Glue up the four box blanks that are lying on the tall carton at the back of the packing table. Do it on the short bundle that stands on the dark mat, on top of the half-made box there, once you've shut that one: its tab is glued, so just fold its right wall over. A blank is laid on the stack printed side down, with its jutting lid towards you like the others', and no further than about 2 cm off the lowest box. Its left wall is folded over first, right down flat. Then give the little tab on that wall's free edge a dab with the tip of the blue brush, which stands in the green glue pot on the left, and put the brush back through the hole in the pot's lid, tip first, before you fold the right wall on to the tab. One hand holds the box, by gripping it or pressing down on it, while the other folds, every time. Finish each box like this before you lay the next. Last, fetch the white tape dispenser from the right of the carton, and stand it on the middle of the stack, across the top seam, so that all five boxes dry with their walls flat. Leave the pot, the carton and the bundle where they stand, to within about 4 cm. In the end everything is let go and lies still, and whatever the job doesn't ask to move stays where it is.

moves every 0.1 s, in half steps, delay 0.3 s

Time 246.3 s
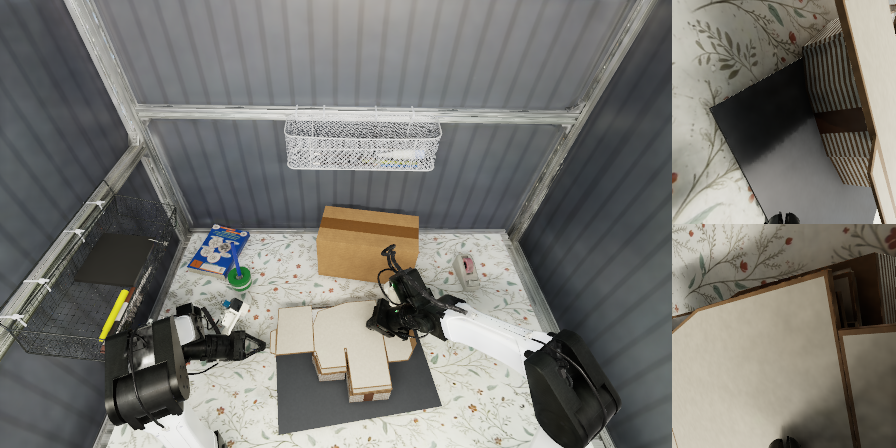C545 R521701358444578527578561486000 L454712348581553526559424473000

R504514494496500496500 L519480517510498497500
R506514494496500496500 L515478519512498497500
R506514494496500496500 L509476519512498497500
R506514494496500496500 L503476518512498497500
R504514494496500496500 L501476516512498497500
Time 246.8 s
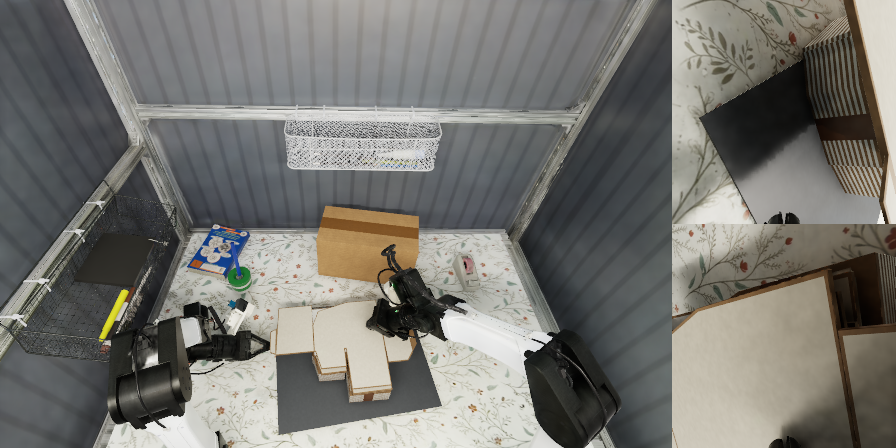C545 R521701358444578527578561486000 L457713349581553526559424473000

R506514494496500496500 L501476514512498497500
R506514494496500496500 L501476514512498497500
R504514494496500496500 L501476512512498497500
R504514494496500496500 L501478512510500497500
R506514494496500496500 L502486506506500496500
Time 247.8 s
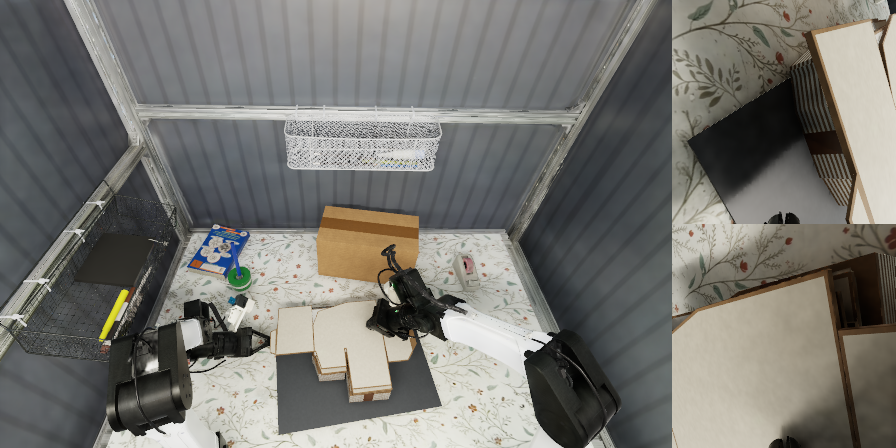C545 R521701358444578527578561486000 L458710351581550530558424470000

R506514494496500496500 L518498497
R504514494496500496500 L537496493
R504514494496500496500 L541472491
R506514494496500496500 L530452496
R506514494496500496500 L516432505500494504500
R504514494496500496500 L514428505496494504500
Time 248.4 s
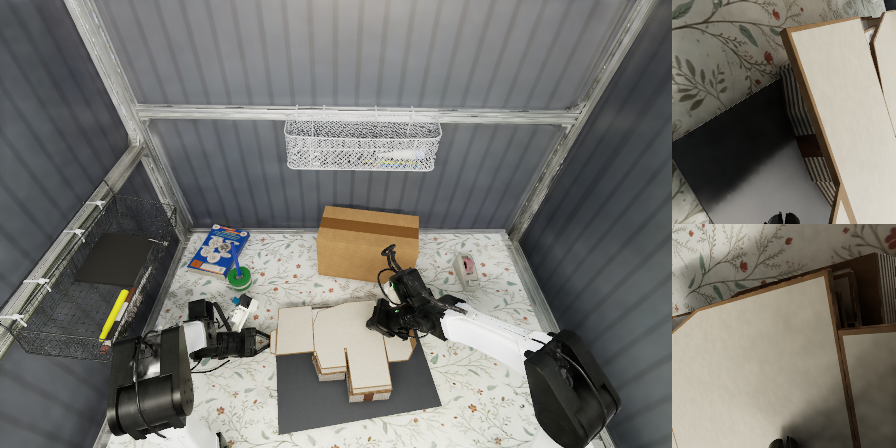C545 R521701358444578527578561486000 L463708349582550528557424469000

R504514494496500496500 L527420508493490518500
R506514494496500496500 L542418507492484533500
R506514494496500496500 L562426508491478545500
R504514494496500496500 L567440517490470551500
R504514494496500496500 L560476526488462551500
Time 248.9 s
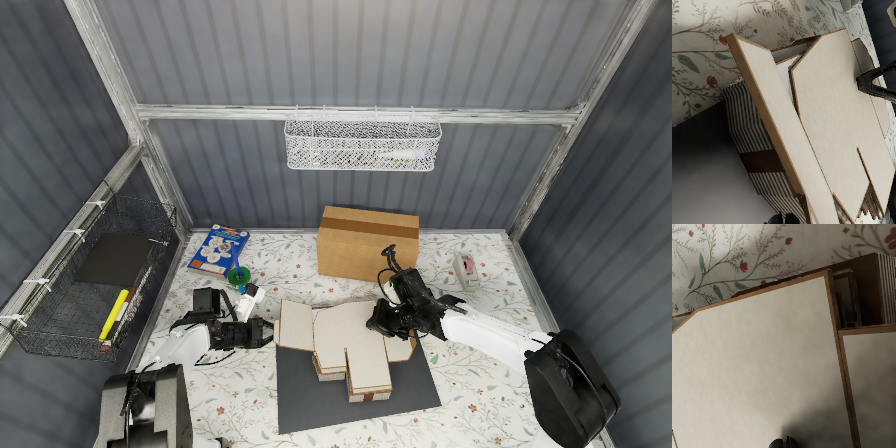C545 R521701358444578527578561486000 L470691350580552530560428465000

R504514494496500496500 L552504534488458549500
R506514494496500496500 L535516537493458546500
R504514494496500496500 L533530545497460544500
R506514494496500496500 L535540549501462542500
R506514494496500496500 L543548549503464540500
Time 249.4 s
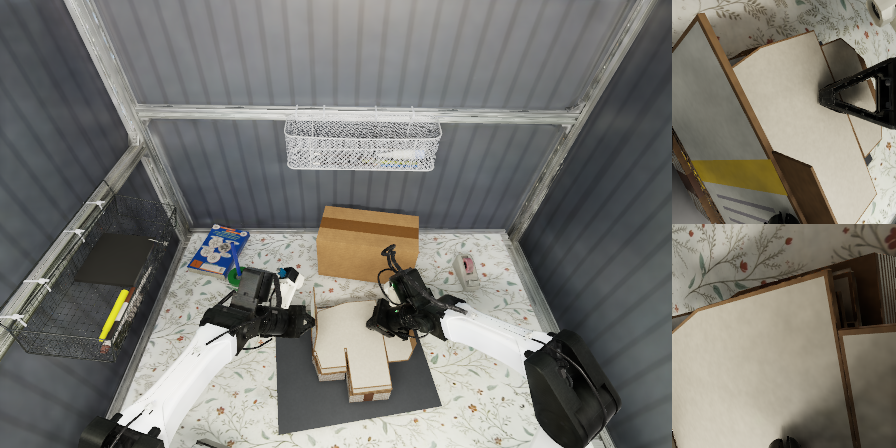C545 R521701358444578527578561486000 L490682349562571532578445470000

R504514494496500496500 L525534546508468533500
R504514494496500496500 L509536541510472525500
R506514494496500496500 L499538536513476519500
R506514494496500496500 L496532534513480515500
R504514494496500496500 L490542523511484513500
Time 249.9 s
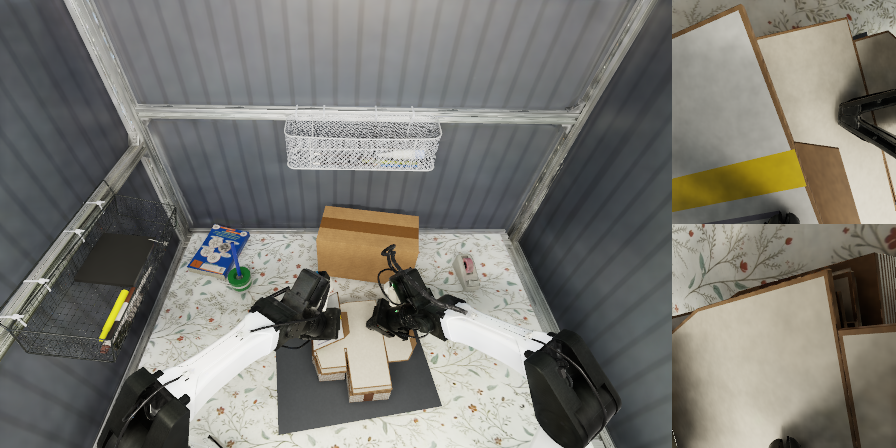C545 R521701358444578527578561486000 L501690350543584533590462480000

R504514494496500496500 L481544515509486511500
R506514494496500496500 L477544512509488509500
R506514494496500496500 L483528515510490507500
R506514494496500496500 L487518517512492505500
R504514494496500496500 L489512519512492505500
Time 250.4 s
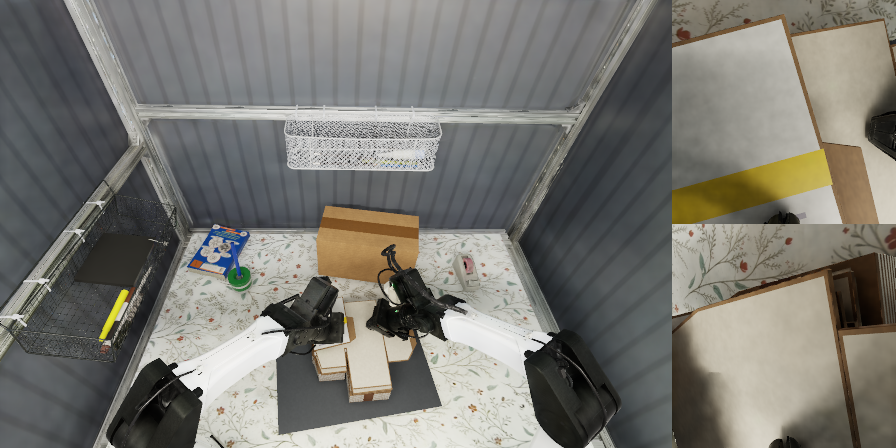C545 R521701358444578527578561486000 L500697351538585537593466484000

R504514494496500496500 L485516515512492505500
R504514494496500496500 L485516515510492507500
R504514494496500496500 L483518513510492507500
R506514494496500496500 L479522509507492509500
R504514494496500496500 L479524507505492508500
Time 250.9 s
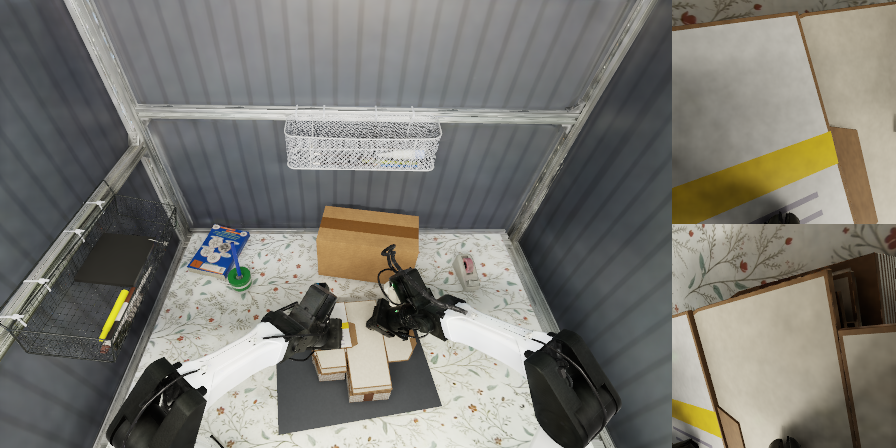C545 R521701358444578527578561486000 L500700350538584538592465484000

R504514494496500496500 L477524506505492510500
R504514494496500496500 L477522506503492512500
R506514494496500496500 L478524504501492512500
R504514494496500496500 L478524504501492512500
R504514494496500496500 L476524504501492512500
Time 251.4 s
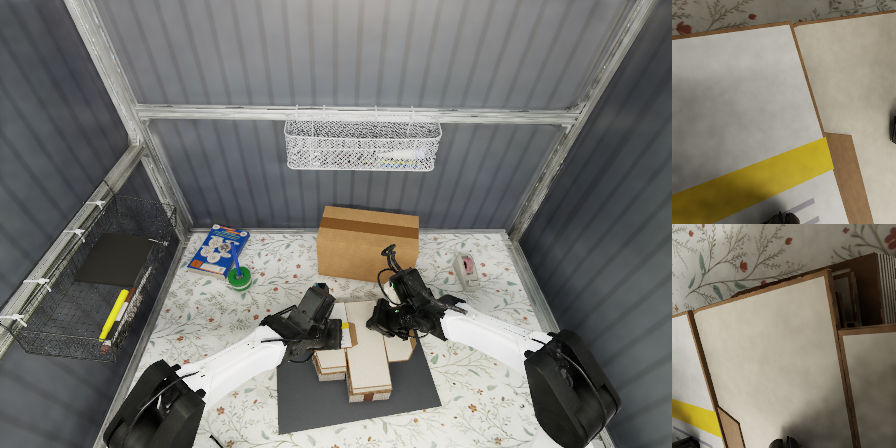C545 R521701358444578527578561486000 L500700351540582540592464483000

R504514494496500496500 L478522504501492512500
R505514492496500496500 L478522500499494512500
R505514492496500496500 L476522500497494512500
R505514492496500496500 L476522498497494512500
R505514492496500496500 L482478501499490516500
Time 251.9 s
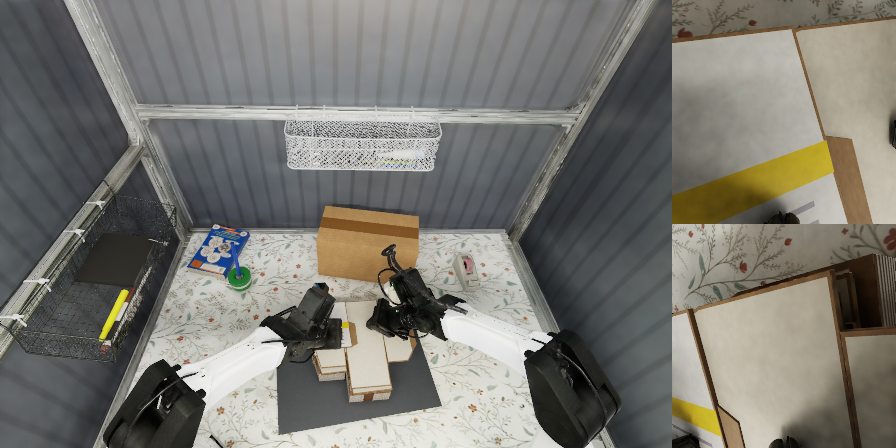C545 R521701358444578527578561486000 L500700351540582542592464483000

R505514492496500496500 L486432505503488518500
R505514492496498496500 L458410525505484520540
R505514492496500496500 L443396544511484517540
R505514492496500496500 L420424552513486515525
R505514492496500496500 L410452552511490513500
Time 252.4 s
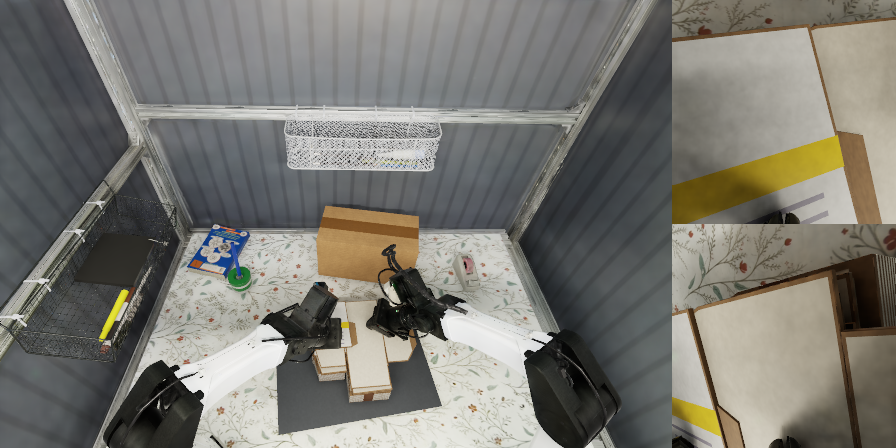C545 R521701358444578527578561486000 L498695352532585542595471486015

R505514492496500496500 L412470550511494511500
R505514492496500496500 L447470536512500507500
R505514492496498496500 L453468539514502505500
R505514492496500496500 L449466544514502505500
R505514492496500496500 L434466555516500505500
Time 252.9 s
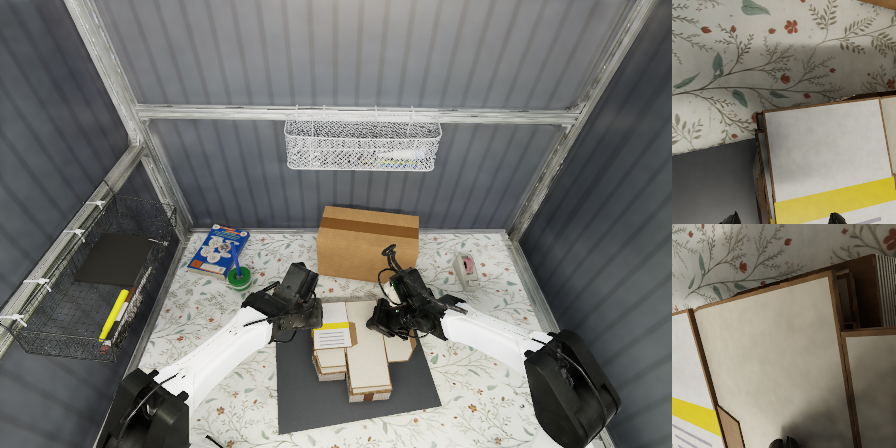C545 R521701358444578527578561486000 L481690361519586547598480497039

R505514492496500496500 L455466545514502501500
R505514492496500496500 L460466547514504501500
R505514492496500496500 L456464553516504501500
R505514492496500496500 L441464564518502501500
R505514492496498496500 L460466557516504501500
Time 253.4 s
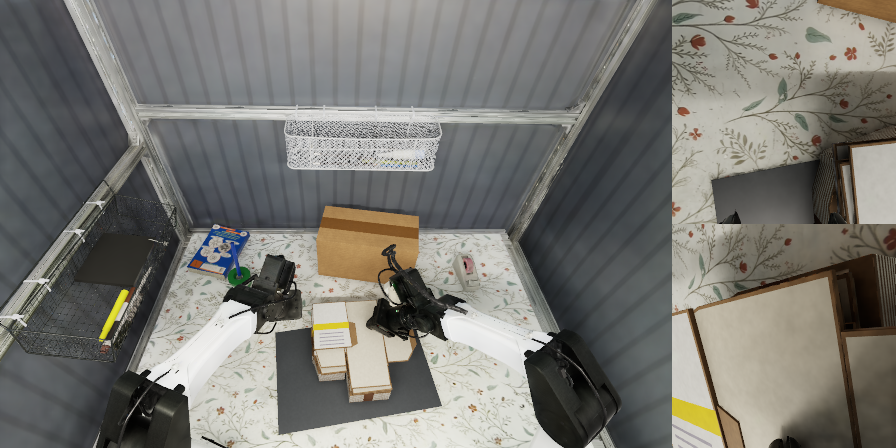C545 R521701358444578527578561486000 L470690365513586549599485499039

R505514492496498496500 L462466559518506501500
R505514492496500496500 L457464565518506501500
R505514492496500496500 L441464572520502503500
R505514492496500496500 L457462563520502501500
R504514494496500496500 L459464561520504501500
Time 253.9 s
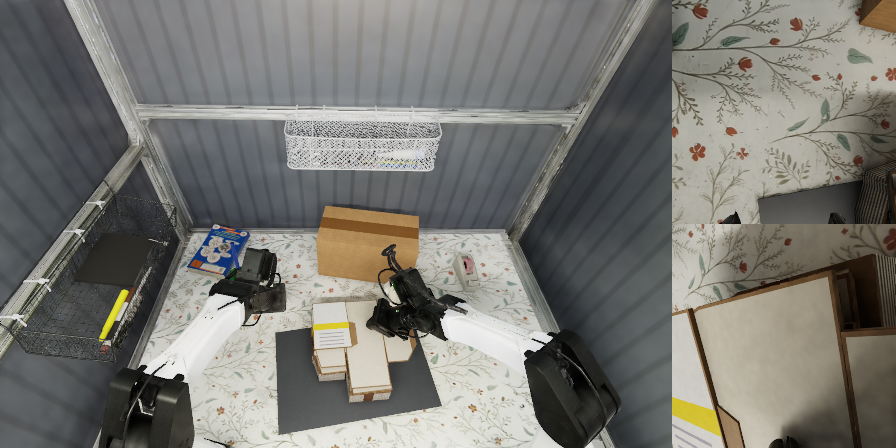C545 R521701358444578527578561486000 L458690371509586551599489502039

R505514492496500496500 L453462565520504503500
R505514492496500496500 L434462575520502503500
R505514492496500496500 L426462581522500506500
R505514492496500496500 L430462581522502508500
R505514492496500496500 L436462578522502508500
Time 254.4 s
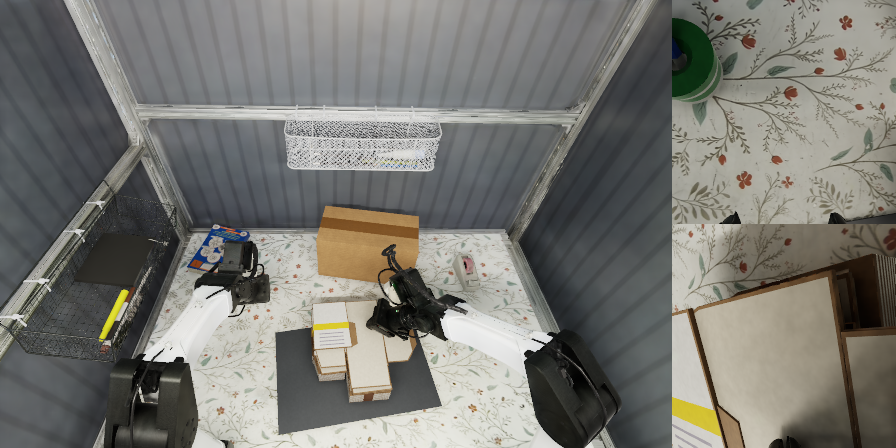C545 R521701358444578527578561486000 L445690379504585553600492506039

R504514494496500496500 L455462565520504505500
R505514492496500496500 L467462564520504503500
R505514492496500496500 L475462564520506503500
R505514492496500496500 L477462567520504503500
R505514492496500496500 L477464563518504503500
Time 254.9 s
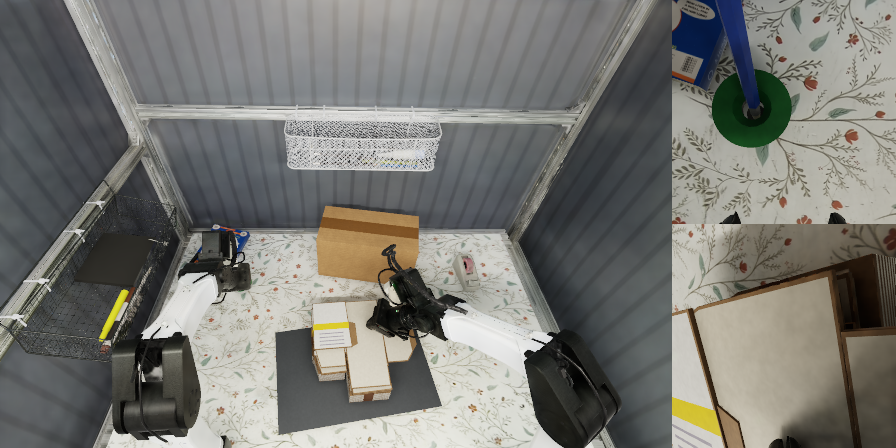C545 R521701358444578527578561486000 L433690387498583555600496509039

R505514492496500496500 L482464557518502501500
R505514492496498496500 L482464551518502501500
R505514492496500496500 L485466547516502501500
R505514492496500496500 L485466547516502503500
R504514494496500496500 L484466549516502503500
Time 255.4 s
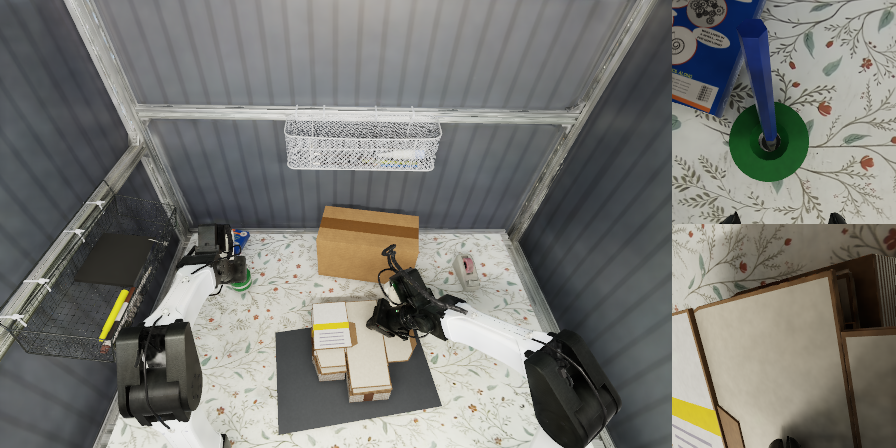C545 R521701358444578527578561486000 L429690393497582557600498509039

R504514494496500496500 L483466545516502503500
R505514492496500496500 L485466541516502501500
R505514492496500496500 L487466535516502501500
R505514492496500496500 L492466533516504501500
R505514492496500496500 L494466534516504501500
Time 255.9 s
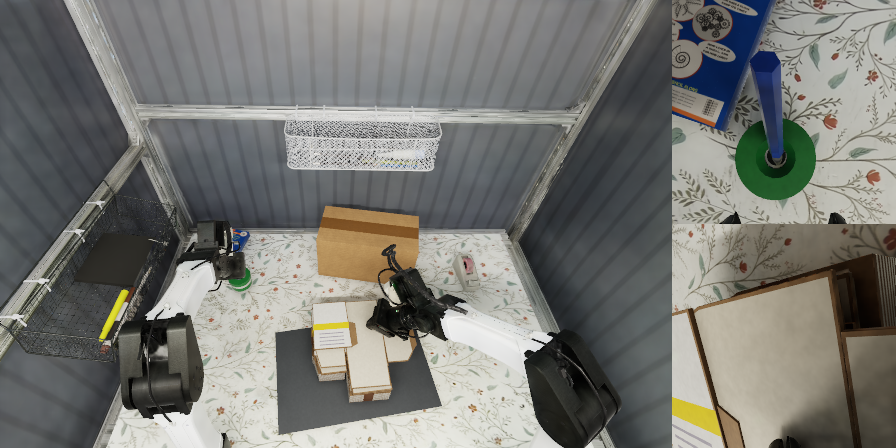C545 R521701358444578527578561486000 L428690396496582558600498509039

R505514492496500496500 L494466532514504501500
R504514494496500496500 L494466532514502501500
R504514494496500496500 L494470528512502501500
R505514492496500496500 L499482518508502501500
R505514492496500496500 L501494508
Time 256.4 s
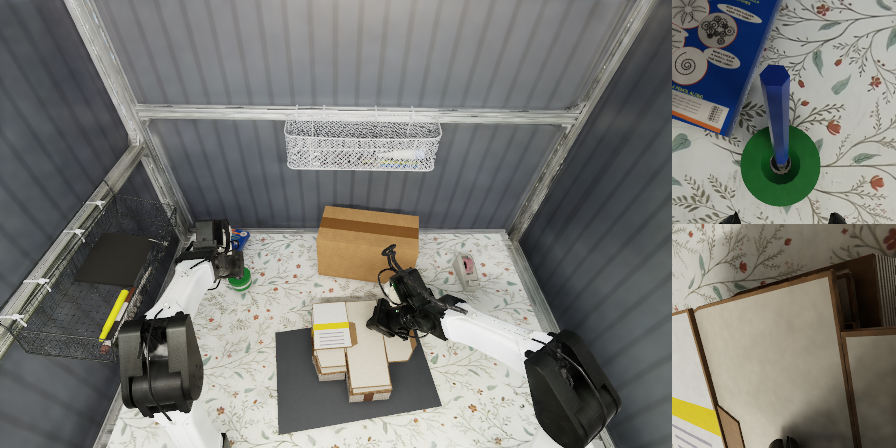C545 R521701358444578527578561486000 L427688398495580560600499509039

R505514492496500496500
R505514492496500496500
R504514494496500496500
R504514494496500496500
R505514492496500496500 L499518516500500498491
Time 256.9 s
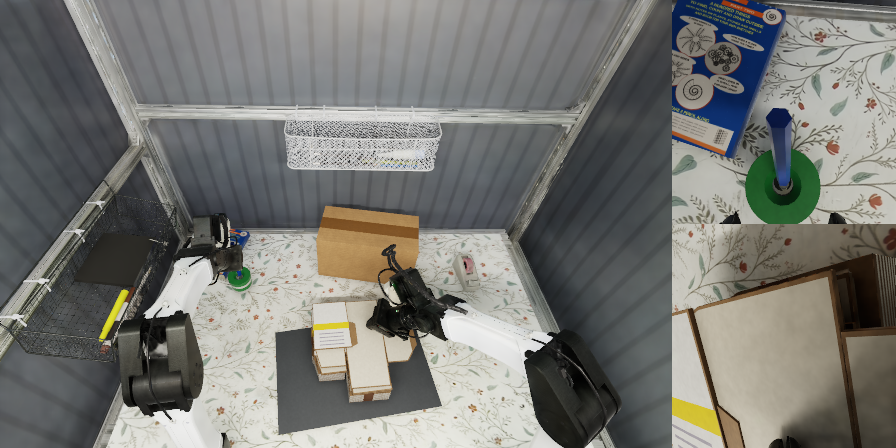C545 R521701358444578527578561486000 L427686400496578563600499508039

R505514492496498496500 L496532528500500496491
R504514494496500496500 L496538532500500494494
R504514494496500496500 L496536528
R505514492496500496500 L498522526
R505514492496500496500 L500512528
R504514494496500496500 L499504520
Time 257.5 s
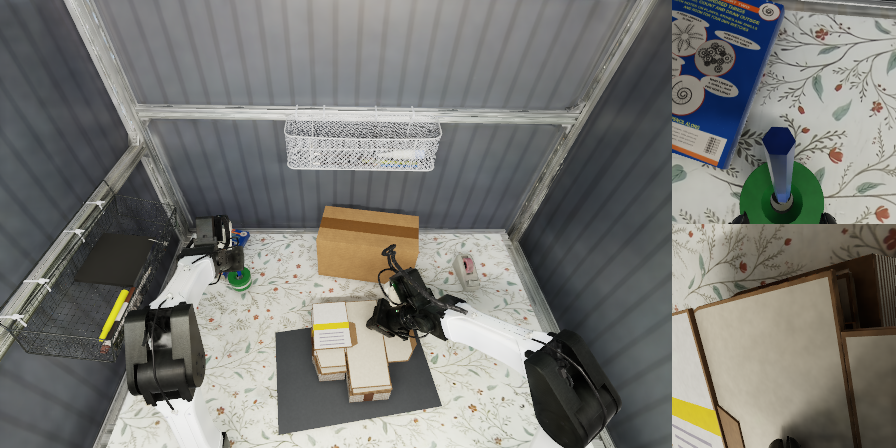C545 R521701358444578527578561486000 L426692404498579561600497508031

R504514494496500496500 L501506516
R505514492496500496500 L501508512
R505514492496498496500 L501510514
R505514492496500496500 L501512514
R504514494496500496500 L501512514
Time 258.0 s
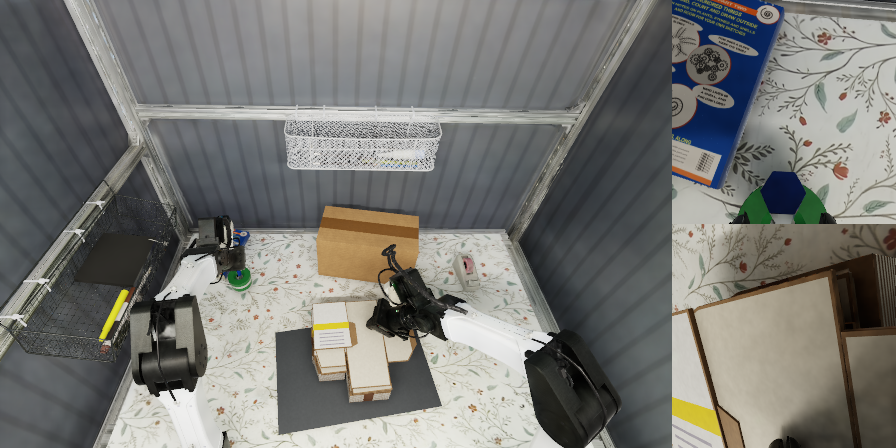C545 R521701358444578527578561486000 L426695407498578563600497507031

R504514494496500496500 L501510512
R504514494496500496500 L501506508
R504514494496500496500 L502502504
R504514494496500496500 L504500502
R504514494496500496500 L504498502
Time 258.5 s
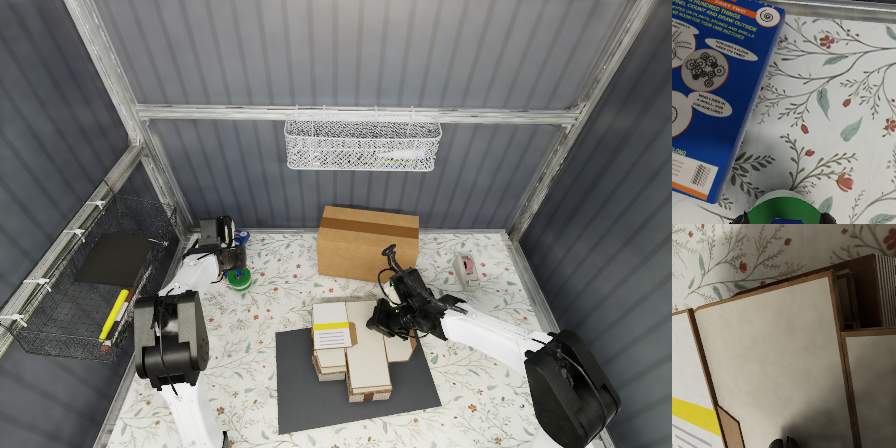C545 R521701358444578527578561486000 L425697410498578563600497507031

R505514492496500496500
R505514492496500496500
R504514494496500496500
R504514494496500496500
R505514492496500496500 L502500500500500500481
R505514492496500496500 L500500500500500500481
R504514494496500496500 L500500500500500500479
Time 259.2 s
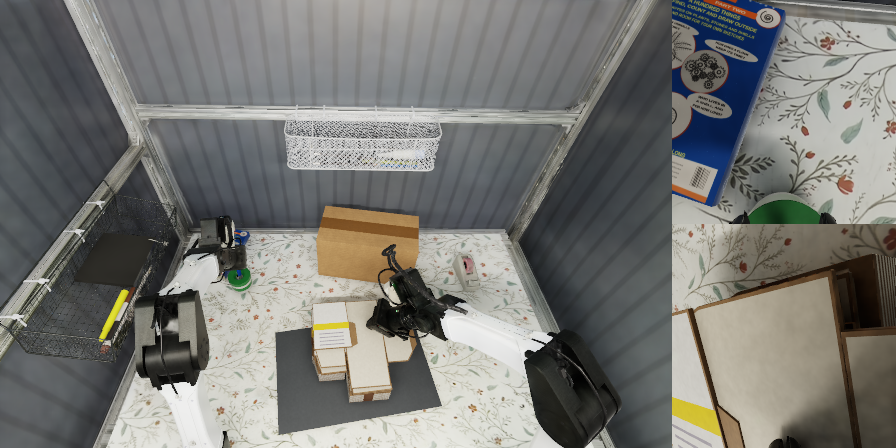C545 R521701358444578527578561486000 L425697410498578563600496508031

R504514494496500496500 L500498500500500500488
R505514492496500496500 L500500500500500500490
R505514492496500496500 L500500500500500502490
R504514494496500496500 L500498500500500502490
R504514494496500496500 L498460498508500503490
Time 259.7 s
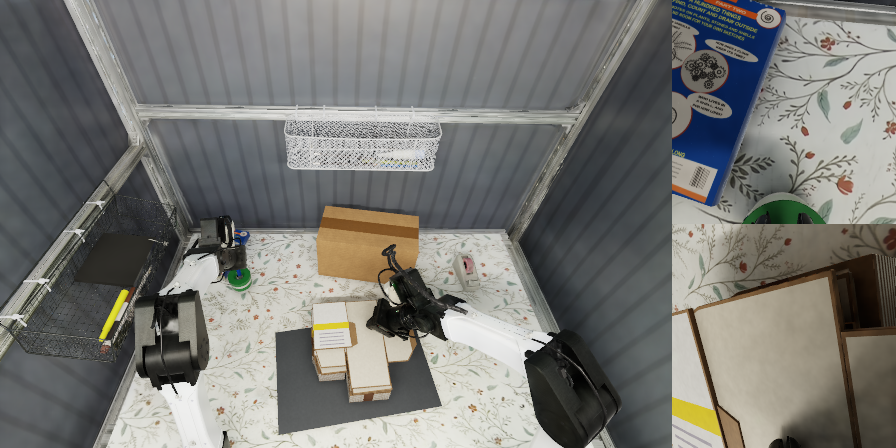C545 R521701358444578527578561486000 L425697410498578563600496508011

R505514492496500496500 L498420496518500503490
R505514492496498496500 L500384494526500504490
R504514494496500496500 L501348490534500504490
R504514494496500496500 L501350486532500506490
R505514492496500496500 L501372484528500504490
R505514492496500496500 L501410484520500503490
R505514492496500496500 L501432486514500503490
R505514492496500496500 L526446474510500503490
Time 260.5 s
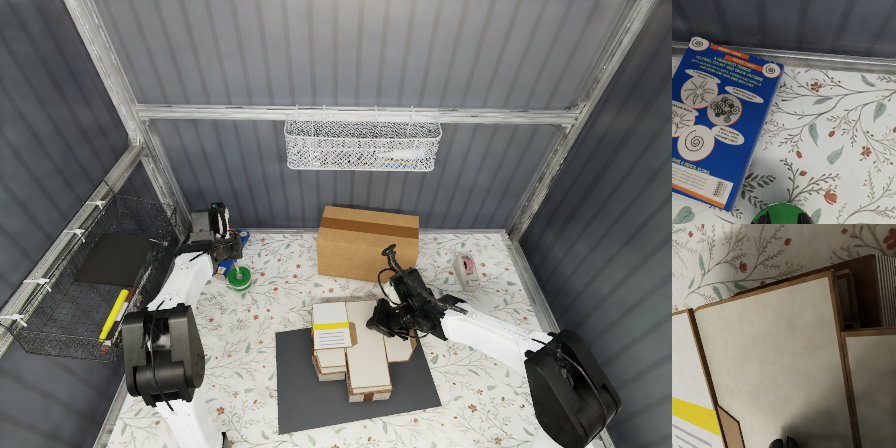C545 R521701358444578527578561486000 L425677409496567574600497508011

R505514492496500496500 L551448460508500503490
R504514494496500496500 L551456462506500502490
R504514494496500496500 L556470452
R504514494496500496500 L554490450
R505514492496500496500 L561502440494494502490
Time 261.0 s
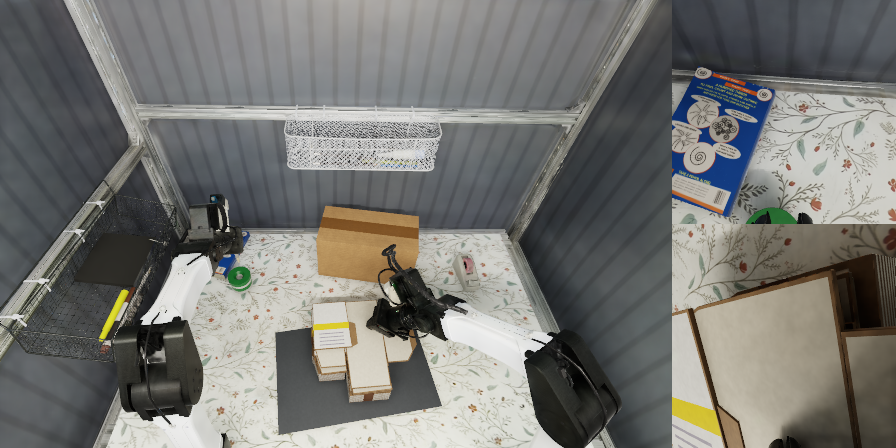C545 R521701358444578527578561486000 L432668407498562578600497505011

R504514494496500496500 L548498451496494502490
R504514494496500496500 L548490451496492502490
R505514492496500496500 L548492447496492504490
R505514492496500496500 L555498440494490504490
R504514494496500496500 L544498447496492504490
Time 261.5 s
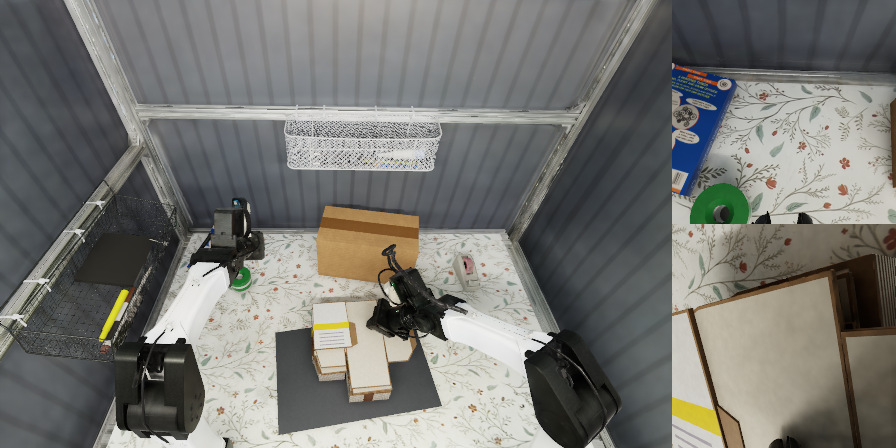C545 R521701358444578527578561486000 L446667401499563578600497503011

R504514494496500496500 L540498447496490504490
R504514494496500496500 L540500445496490504490
R504514494496500496500 L551500440494490504490
R505514492496500496500 L540500449496492504490
R505514492496500496500 L536498448496490504490
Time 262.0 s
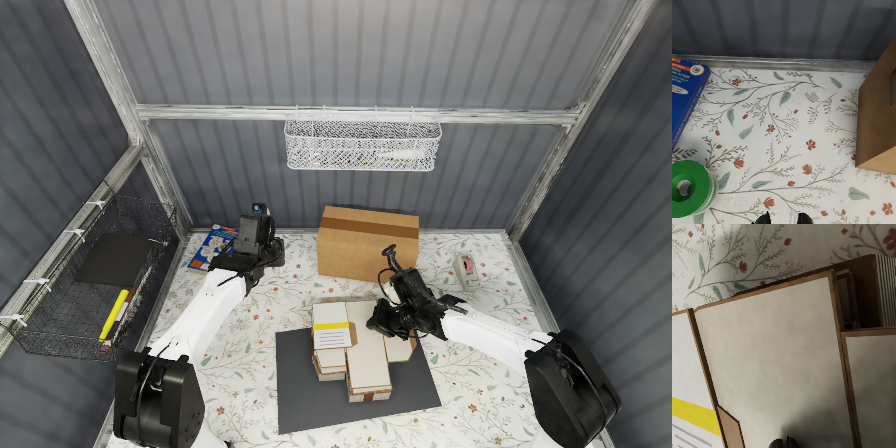C545 R521701358444578527578561486000 L459667394498565576600498504011

R504514494496500496500 L536498448496488506490
R505514492496500496500 L544494441496488506490
R504514494496500496500 L536490450498490504490
R504514494496500496500 L531484454500490504490
R505514492496500496500 L533480456502488504490
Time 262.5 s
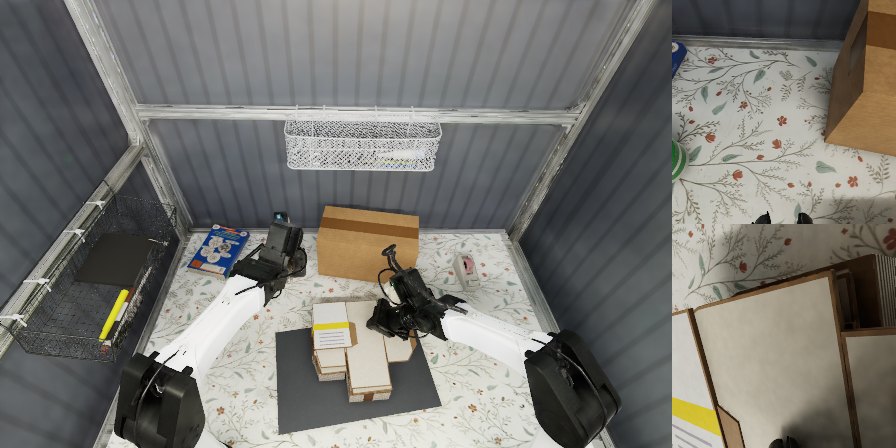C545 R521701358444578527578561486000 L474668385499568574600499503011

R504514494496500496500 L544480453502488504490
R504514494496500496500 L535484460500490504490
R504514494496500496500 L531494462498488506490
R504514494496500496500 L533502462495486508490
R505514492496500496500 L545506455493488510490
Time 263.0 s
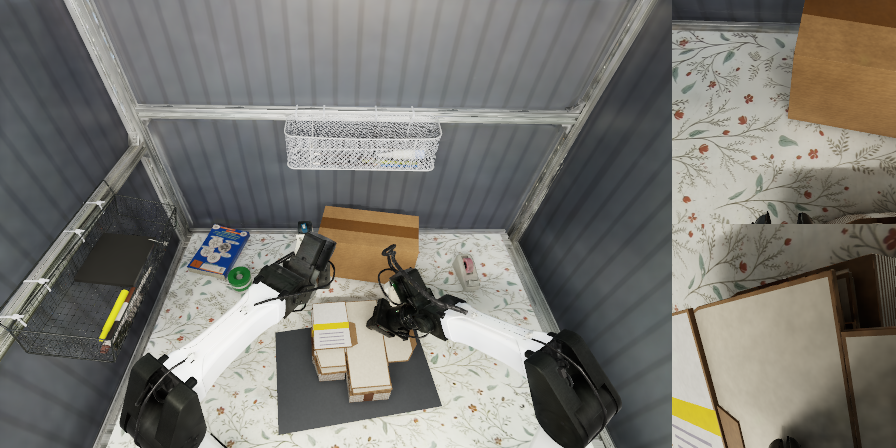C545 R521701358444578527578561486000 L488666377501568574600498501011

R504514494496500496500 L535506460495490508490
R504514494496500496500 L527508460495490508490
R504514494496500496500 L525512460497488510490
R504514494496500496500 L533512460497488510490
R505514492496500496500 L529512464497490510490
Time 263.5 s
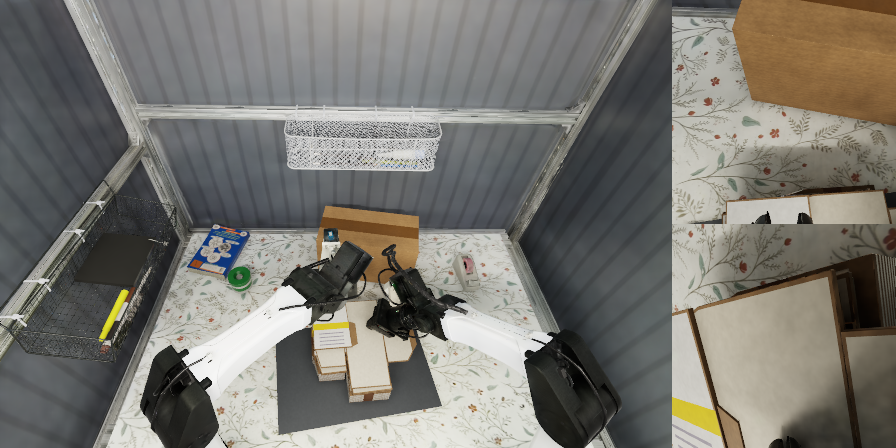C545 R521701358444578527578561486000 L500666370500570572600497503011

R504514494496500496500 L510520473499490508490
R504514494496500496500 L495524480501490508490
R505514492496500496500 L491526485503490508490
R505514492496500496500 L491532485503492508490
R505514492496500496500 L493532487503494508490
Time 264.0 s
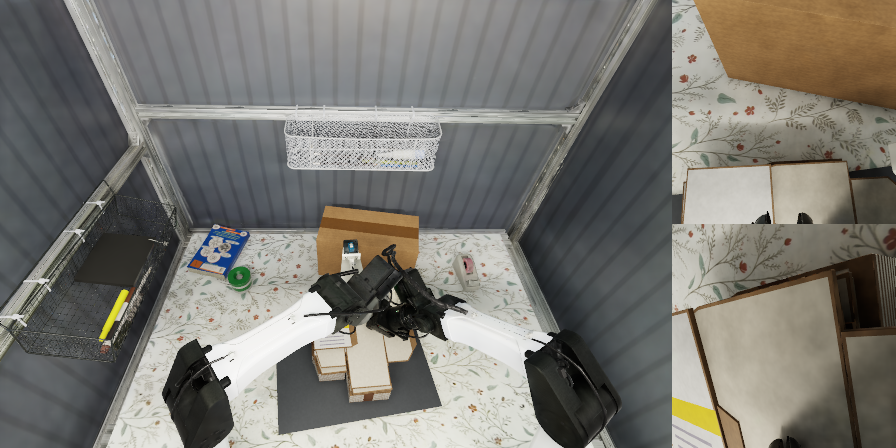C545 R521701358444578527578561486000 L509668365500571570600496504011

R504514494496500496500 L493528491503494508490
R504514494496500496500 L492522493505494508490
R504514494496500496500 L492522493505494508490
R504514494496500496500 L491524491503494508490
R504514494496500496500 L488522493503494510490
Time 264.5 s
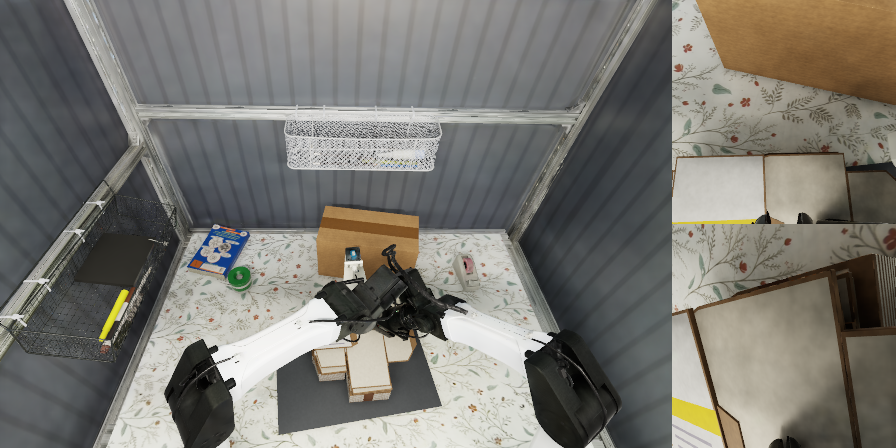C545 R521701358444578527578561486000 L512671363499571571600495506011

R504512494496500496500 L484518495503494510490
R504514494496500496500 L480516497503496510490
R504514494496500496500 L478514496503496510490
R504512494496500496500 L478510496503496510490
R505514492496500496500 L478506498503496510490
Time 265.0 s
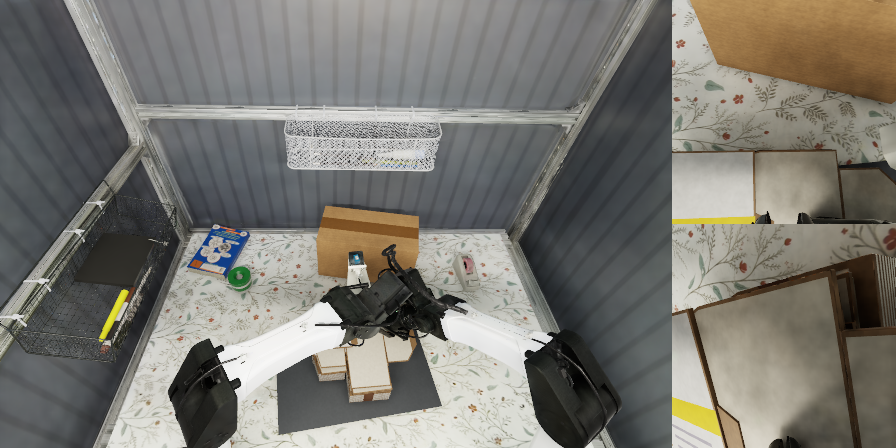C545 R521701358444578527578561486000 L513673362500570571600494506011

R504514494496500496500 L482502499503496508490
R504514494496500496500 L486500497502498506490
R504514494496500496500 L492498497
R505514492496500496500 L494498496
R504514494496500496500 L496498496
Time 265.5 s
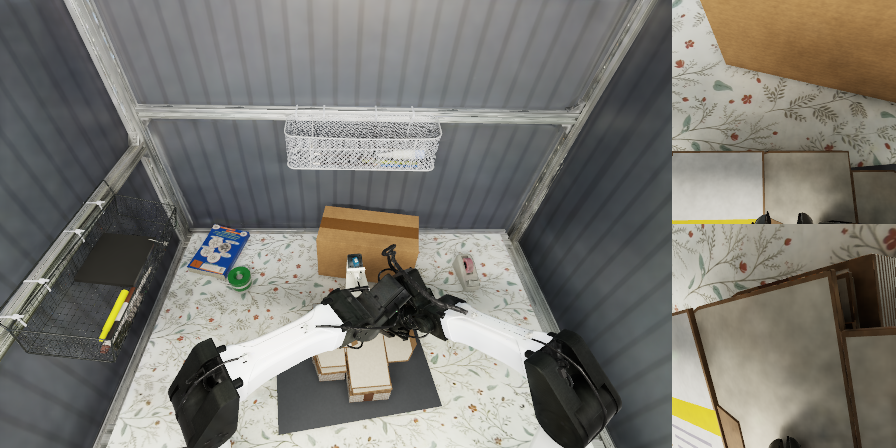C545 R521701358444578527578561486000 L511675362496569572600498508011

R504514494496500496500 L496498496
R504514494496500496500 L496498498
R505514492496500496500
R504514494496500496500
R504514494496500496500 L500496500
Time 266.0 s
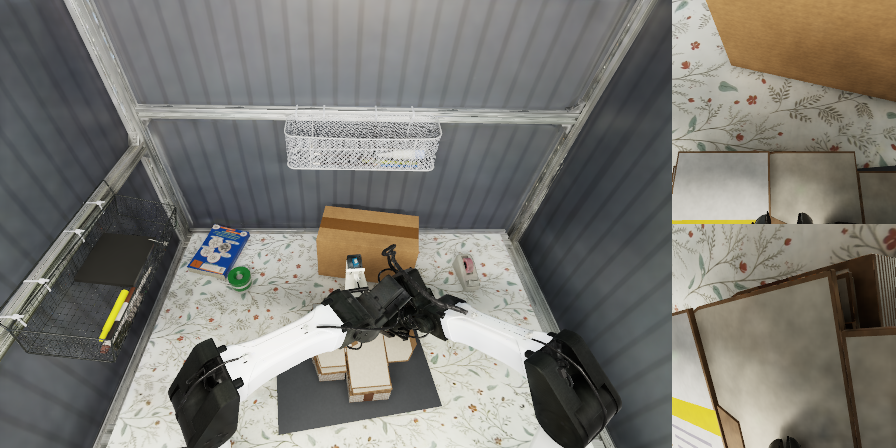C545 R521701358444578527578561486000 L511675362495569572600499508011

R504514494496500496500 L500496500
R504514494496500496500
R505514492496498496500
R505514492496500496500
R504514494496500496500
R504514494496500496500
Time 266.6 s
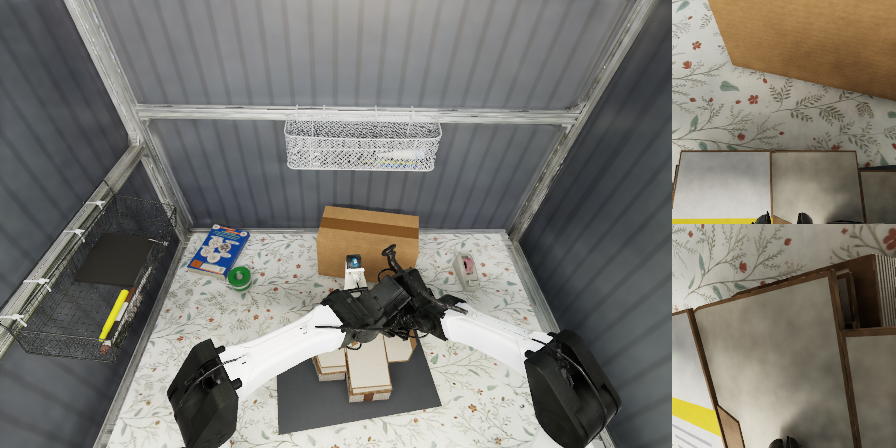C545 R521701358444578527578561486000 L510675361495569572600499508011

R505514492496500496500 L506508498498500502490
R504514494496500496500 L508516499
R504514494496500496500 L510520499496500504490
R504514494496500496500 L512520499
R504514494496500496500 L512526501496500506490
R504514494496500496500 L512530503495500508490
R505514492496500496500 L512536503495500508490
R504514494496500496500 L512534505495500508490
R504514494496500496500 L510528503496500506490
R504514494496500496500 L510524505
R504514494496500496500 L510520503
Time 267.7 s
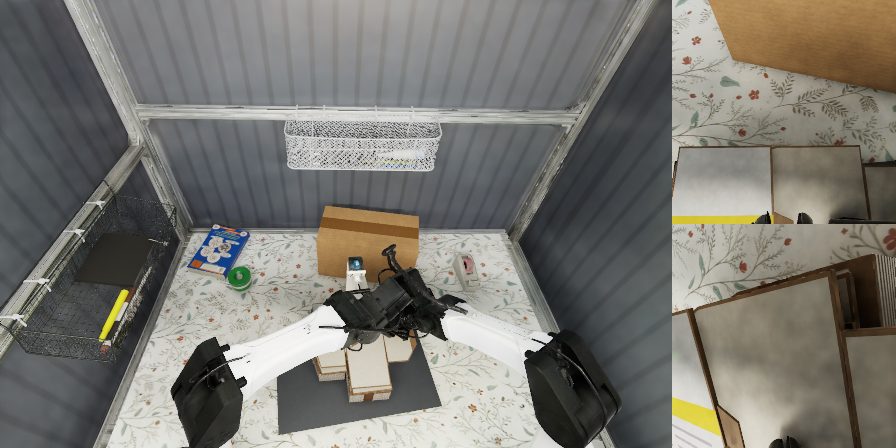C545 R521701358444578527578561486000 L511677361493570571600502508011

R504514494496500496500 L510520503
R504514494496500496500 L510520503
R505514492496500496500 L510520503
R504514494496500496500 L508520503
R505514492496500496500 L506520502
R503514492496498496500 L504518500
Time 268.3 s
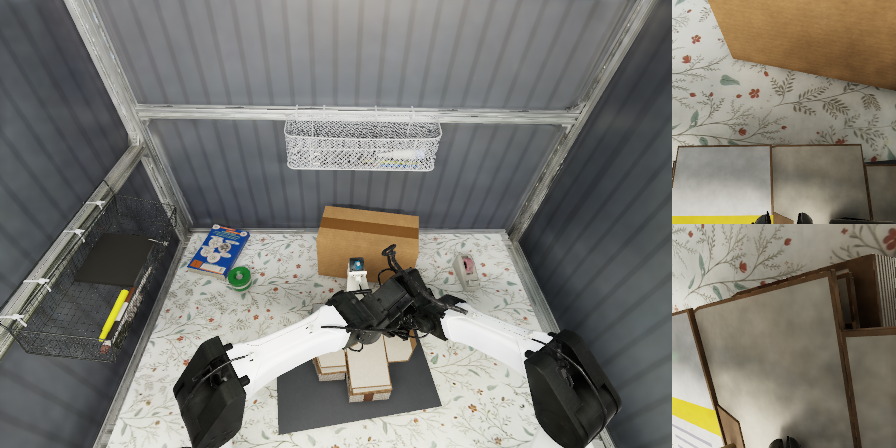C545 R521701358444578527578561486000 L511678361493570571600503508011

R503514492496498496500 L504520500
R503514492496498496500 L504520500
R503514492496498496500 L498484496503500492490
R503514492496498496500 L493450491507500484490
R503514492496498496500 L470426498512500479490
R503514492496498496500 L449404506516500475490
R503514492496498496500 L432418521515502481490
R503514492496498496500 L423444539513502489490
R503514492496498496500 L423476544508504497490
